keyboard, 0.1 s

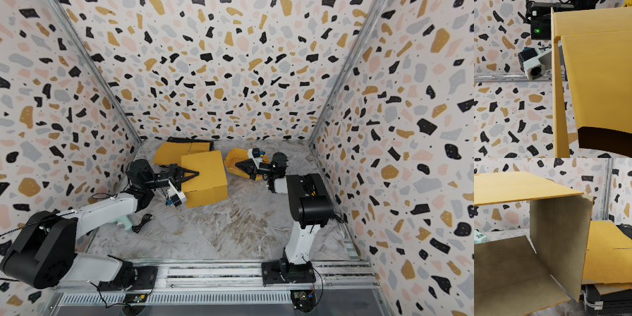R 15 596 457, -98 0 19, 19 2 98, 0. L -152 539 364, 98 1 22, -1 100 -1, 2. Camera 791, 1 77 64, 100 -2 0

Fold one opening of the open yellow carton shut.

R> a1 w2 L> x2
